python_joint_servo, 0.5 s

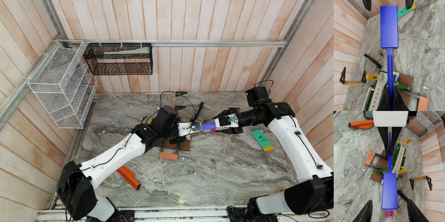R joints 8 82 86 -67 -45 -92, 295 -148 278, 22 75 -63, 87 15 48, 50. L joints -45 86 74 -25 10 44, 298 -27 237, 44 -67 -60, -87 -14 -48, 7. Camera -123 71 887, 63 -2 -78, -2 -100 0
right.servo_j([0.137, 1.430, 1.499, -1.161, -0.778, -1.612])
right.gripper.move(0.050)
left.servo_j([-0.779, 1.499, 1.284, -0.437, 0.176, 0.776])
left.gripper.move(0.007)

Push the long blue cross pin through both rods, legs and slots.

right.gripper.move(0.051)
left.servo_j([-0.777, 1.499, 1.284, -0.421, 0.178, 0.773])
left.gripper.move(0.000)
